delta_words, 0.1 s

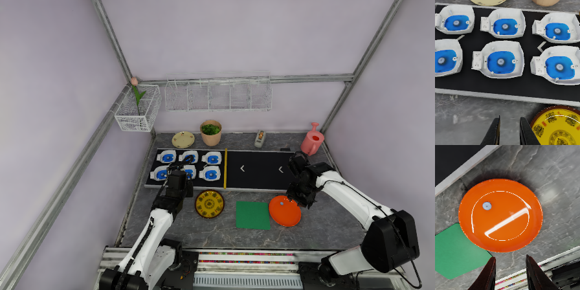R 319 774 320, -1 100 -1, 82 0 -57, 31. L -177 748 401, -3 70 71, 100 1 3, 20. Camera 894, -2 76 65, 100 3 0

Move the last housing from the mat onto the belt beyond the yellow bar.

done
